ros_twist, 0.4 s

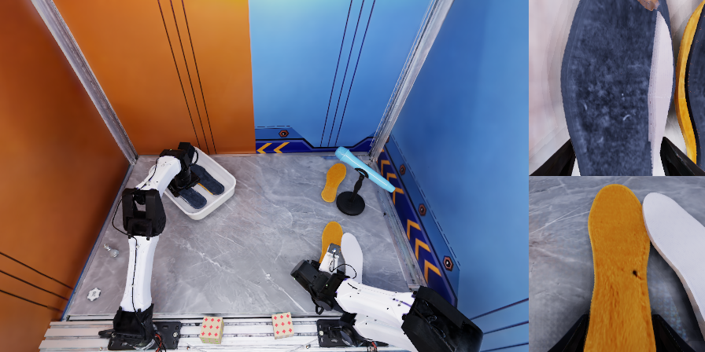R 192 -260 13, 66 -28 -69, -40 -92 0, 58. L 527 286 34, 17 21 -96, 71 -70 -3, 76. Camera -129 -56 878, 65 0 -76, -1 -100 -1

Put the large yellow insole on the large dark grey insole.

right_twist: {linear: {x: -0.002, y: 0.017, z: 0.114}, angular: {x: -0.25, y: -0.45, z: 0.10}}
right_gripper: {position: 0.037}
left_twist: {linear: {x: -0.041, y: -0.046, z: 0.148}, angular: {x: -0.04, y: -0.05, z: 0.00}}
left_gripper: {position: 0.076}
